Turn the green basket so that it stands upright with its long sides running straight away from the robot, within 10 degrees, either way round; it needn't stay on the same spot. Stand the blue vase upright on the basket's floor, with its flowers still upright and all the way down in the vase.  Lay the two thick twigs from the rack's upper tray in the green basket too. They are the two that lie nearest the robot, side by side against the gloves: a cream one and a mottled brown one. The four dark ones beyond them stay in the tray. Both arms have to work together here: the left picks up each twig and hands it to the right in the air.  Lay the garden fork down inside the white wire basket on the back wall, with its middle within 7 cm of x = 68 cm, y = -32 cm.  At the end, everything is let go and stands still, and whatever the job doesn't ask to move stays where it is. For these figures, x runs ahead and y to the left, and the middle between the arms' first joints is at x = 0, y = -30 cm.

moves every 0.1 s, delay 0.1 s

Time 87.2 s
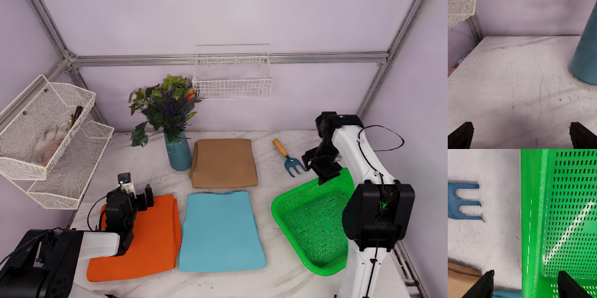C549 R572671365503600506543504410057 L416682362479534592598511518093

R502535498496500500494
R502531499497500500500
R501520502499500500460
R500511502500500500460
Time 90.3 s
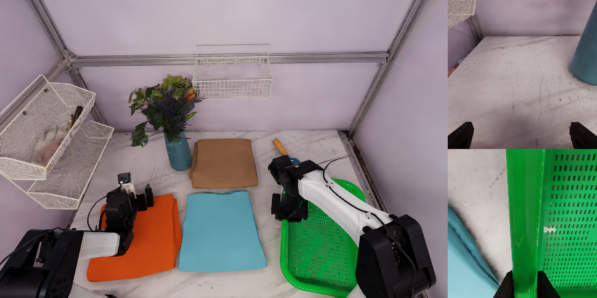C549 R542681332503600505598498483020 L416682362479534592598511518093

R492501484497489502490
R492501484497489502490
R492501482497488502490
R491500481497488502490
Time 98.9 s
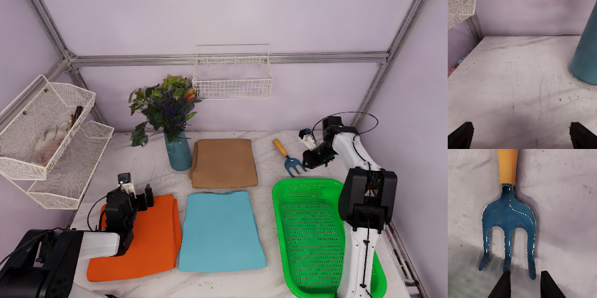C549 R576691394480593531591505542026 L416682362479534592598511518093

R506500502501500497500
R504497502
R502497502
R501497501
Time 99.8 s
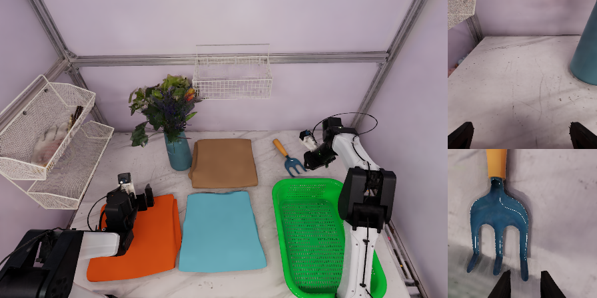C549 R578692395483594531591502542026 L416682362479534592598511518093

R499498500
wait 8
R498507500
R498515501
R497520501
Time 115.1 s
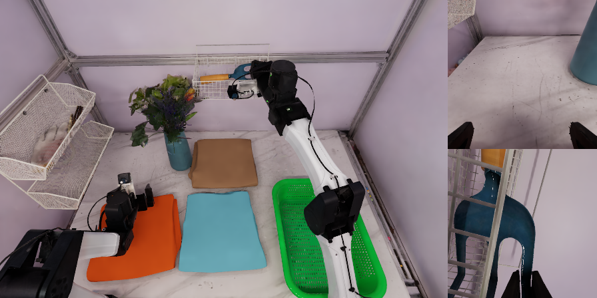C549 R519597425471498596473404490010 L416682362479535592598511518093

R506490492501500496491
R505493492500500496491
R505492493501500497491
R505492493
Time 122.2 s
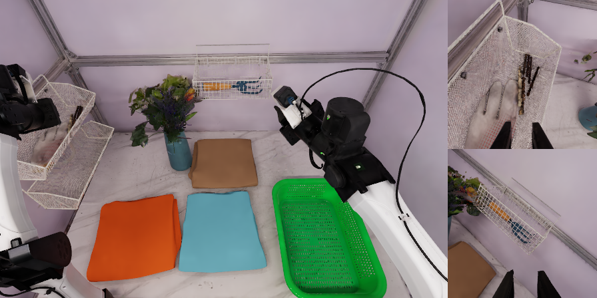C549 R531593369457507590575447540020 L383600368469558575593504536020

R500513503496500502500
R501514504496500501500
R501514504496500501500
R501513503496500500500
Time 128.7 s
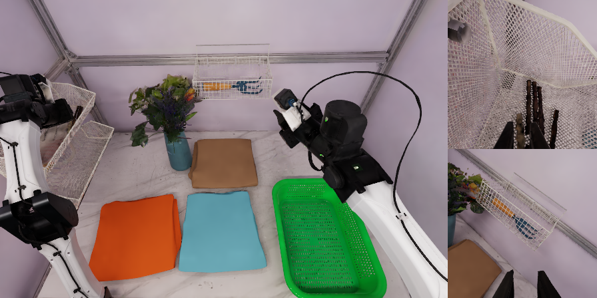C549 R531597370457510590576450542020 L370623398483561577595490528016

L500504501
L500507501499500500500
L499508501
L499505501499500501500
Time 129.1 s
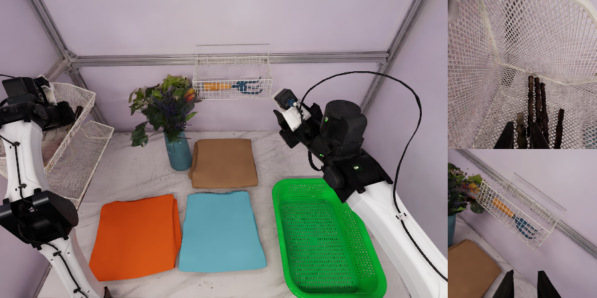C549 R531597370457510590576450542020 L370625398484563576595490528016

L499504500
L500504498
L500504498
L500504498
L499504497
L499504497
L499504497
L499504498
L499504498
L500504498
L500504498
L500504498
L500503498
L500503498
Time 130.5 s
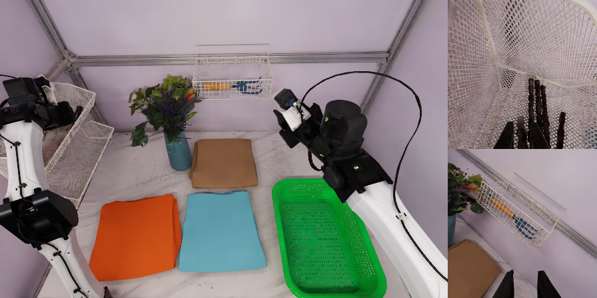C549 R531597370457510590576450542020 L370625399484562577596490528016

L500503498499500499493
L500503498499500499493
L500504498499500499491
L499504498499500499494
L499504498
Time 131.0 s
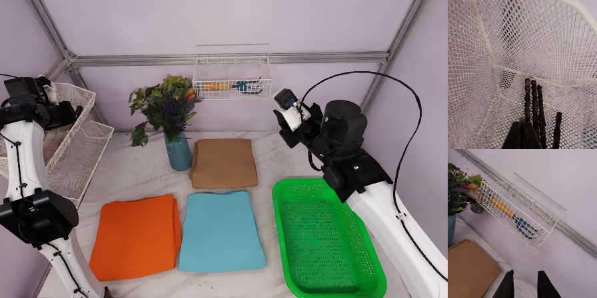C549 R531597370457510590576450542020 L371625399485562577596490527005

L499504498
L499504498
L500504498
L500504498
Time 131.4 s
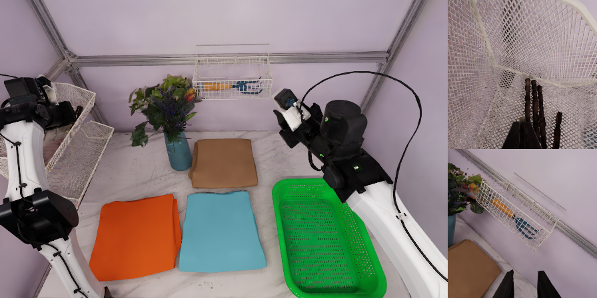C549 R531597370457510590576450542020 L371625399485562577596490527005

L502492494501500500496
L504480491503500502496
L506471488505500503496
L507461487507500504496
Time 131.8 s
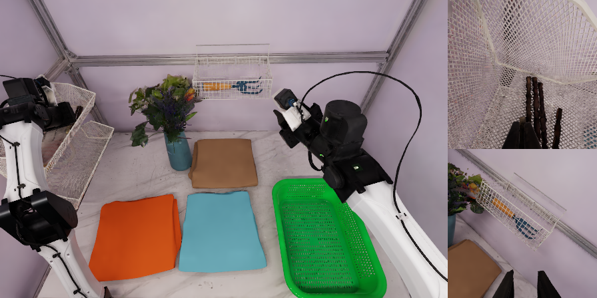C549 R531597370457510590576450542020 L371625397485563577596490527005

L506462492508500504496
L504462498509500505496
L503462502511500505496
L502462503511501505496
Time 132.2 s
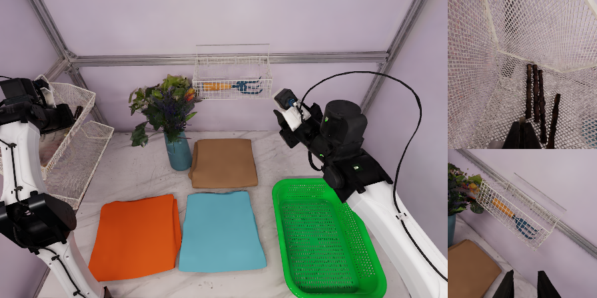C549 R531597370457509590576450542020 L372625394485566574595490528005

L502462504512501506496
L502462504512501506496
L501464505511500506496
L501468505510500505496
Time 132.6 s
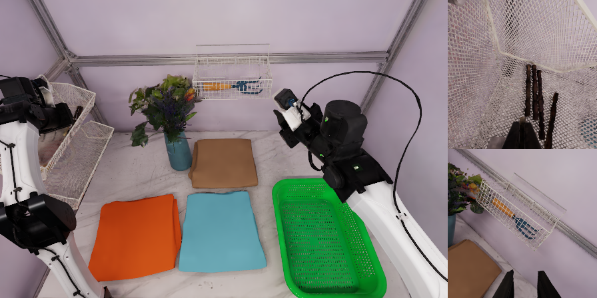C549 R531597370457509590576450542020 L372623393484564575595490528005

L501476505508500504496
L500487504505500502496
L500497503
L499503502
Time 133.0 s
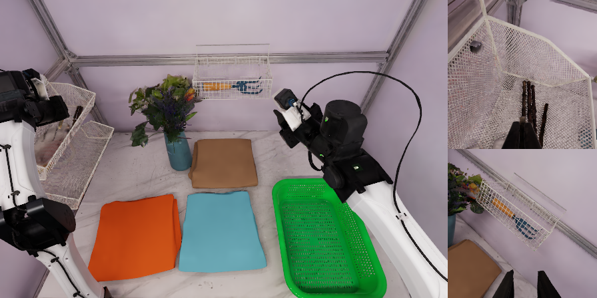C549 R531597370457509590576450542020 L372615394482557581596492527005

L500506501
L500507501
L500507501
L500506500
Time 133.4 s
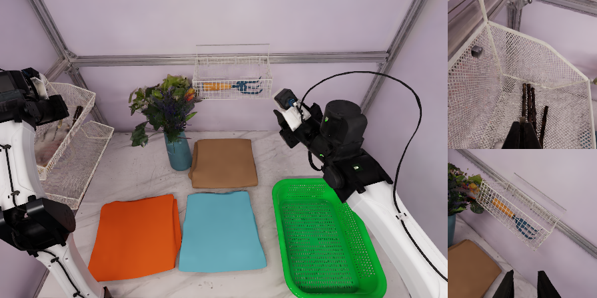C549 R531597370457509590576450542020 L372615394482556581596492527005

L500506500
L500506500
L500504500
hold
hold
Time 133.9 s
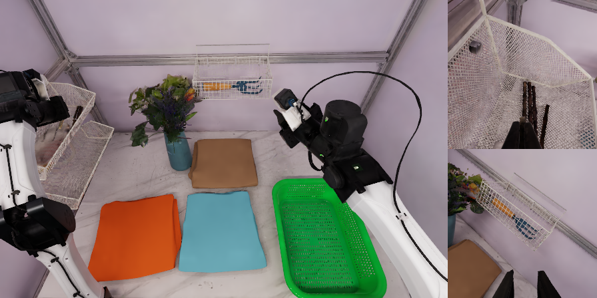C549 R531597370457509590576450542020 L372616394482557580596492527005

hold
R497500496496500504500 L506490491501502497496
R493501492491500508500 L511480482502503494496
R494502492490501508500 L512477480502503494496
R492506490487501510500 L519466474504504493496
R492511490484501510500 L521458469506504491496
R491512489482501511500 L524457465506505489496
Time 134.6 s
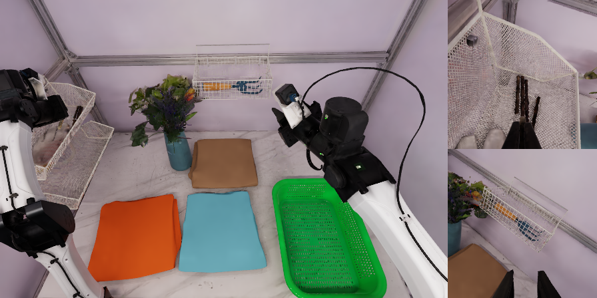C549 R529594368456511589579458544020 L375612390487558580596486526005

R493511491485501509500 L520465472505505491496
R492514491484501510500 L527474474503506489496
R491517491482501510500 L534483474501508485496
R490516489481500511500 L539485473501509483496
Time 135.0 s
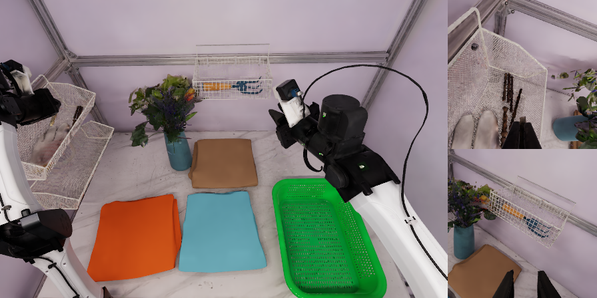C549 R527594365455515588583470547020 L380601383494554584595477522005

R489514489481500512500 L545486472501510481496
R488517489479501513500 L548487474502510480496
R487520490479501512500 L547490478502510481496
R487520490478501512500 L547491481502510481496
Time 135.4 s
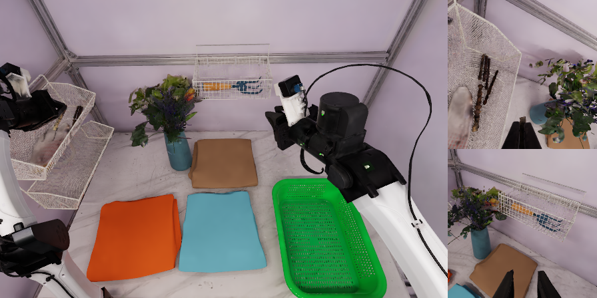C549 R524593361453520586585487550020 L390598373508555583591462517005

R488521491478501512500 L548489485503511481496
R488520491478501511500 L545488486503510482496
R487520490478500511500 L546488487503510482496
R486519489478500511500 L548489486503510481496
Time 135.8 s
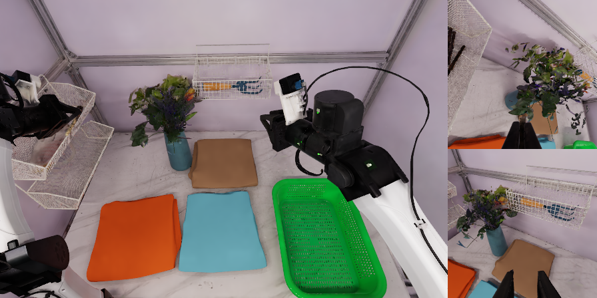C549 R521593358451526583586505550020 L403596367524553582584446511005

R485519489479500511500 L547490487502511482496
R484519488479499512500 L548491488502511482496
R484519487479499512500 L548491490502511482496
R484519488479499512500 L548494490500511482496
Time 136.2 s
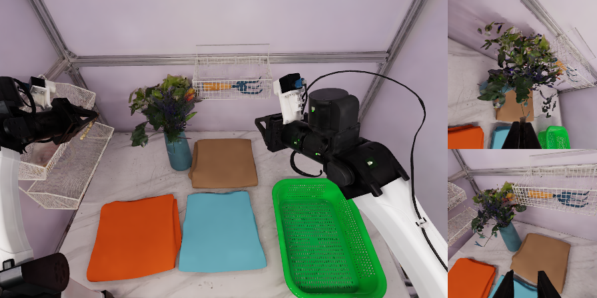C549 R517594355448531579585522548020 L416595362539548578574433505005

R483517487479499512500 L547493491500511483496
R482517487479499512500 L547493492500511483496
R482516487479499511500 L548496492500511483496
R482516487479499511500 L548496492499511483496
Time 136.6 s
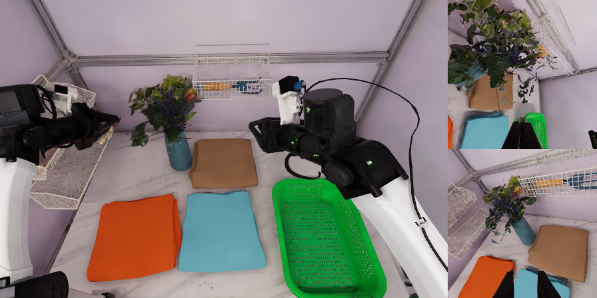C549 R513595351443534575581539543020 L430596359554544572562422501005

R482516487479499511500 L547495492500510483496
R482517487479499511500 L547493493500510483496
R481517487479499511506 L547494492500510483496
R480516487479499512506 L546492493500510483496
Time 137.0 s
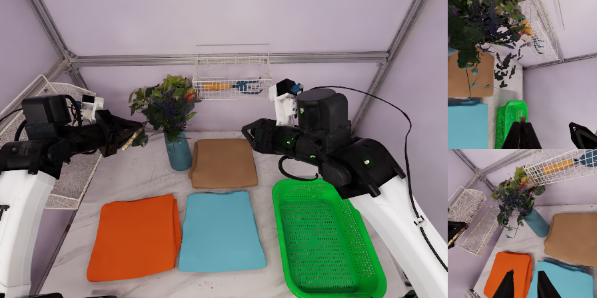C549 R509595348439537570575554537022 L445599355567538564549413500005

R480515487479499511500 L545492493500510483496
R480514487479499511500 L545491494500510483496
R480514487480499511500 L546491493500510483496
R480514487480499511500 L546491493501510483496
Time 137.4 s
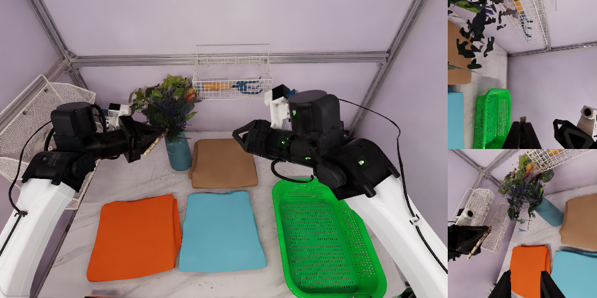C549 R504596345434539564567568528026 L459601353578530555536407501005

R480514487480499511506 L545491493501510483496
R480515487479499511506 L544490493501509482496
R479515488480499511500 L542488494501508483496
R483516492484499508500 L528486497502505487496
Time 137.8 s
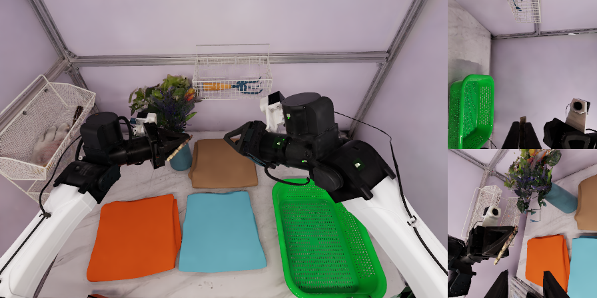C549 R499596341429539559558580518031 L474603349587520545521402502005

R481517492483499509500 L523486499503504488496
R481516491482499509500 L521490501502503490496
R480514490483499510500 L521497502500503491496
R480512489483499510505 L516499503500503494496
